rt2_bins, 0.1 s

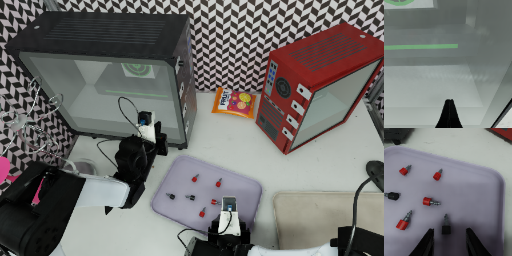R 226 -38 39, 81 -2 -58, -1 -100 2, 39. L 470 169 151, 98 -16 -12, -16 -99 0, 0. Camera 2 -2 725, 62 9 -78, 5 -100 -8

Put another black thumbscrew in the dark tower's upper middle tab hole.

0 129 128 126 128 128 128 150 126 128 128 128 128 127 255
